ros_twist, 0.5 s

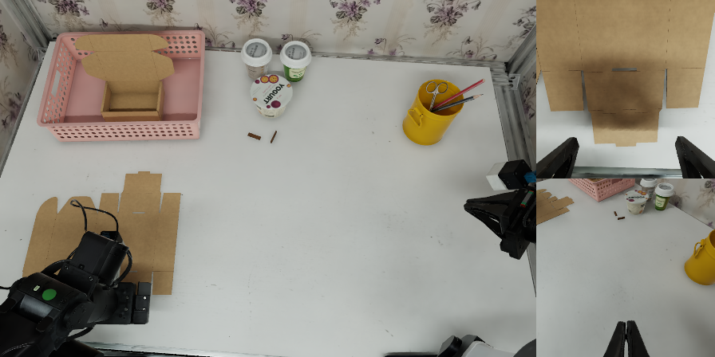R 249 -340 179, 53 63 -57, 76 -65 -1, 0. L 125 260 43, 20 -2 -98, -2 -100 2, 87. Camera -24 -2 842, 44 0 -90, -1 -100 0

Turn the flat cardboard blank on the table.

right_twist: {linear: {x: 0.000, y: 0.000, z: 0.000}, angular: {x: 0.00, y: 0.00, z: 0.00}}
right_gripper: {position: 0.000}
left_twist: {linear: {x: -0.001, y: -0.001, z: -0.002}, angular: {x: 0.01, y: 0.00, z: -0.01}}
left_gripper: {position: 0.087}
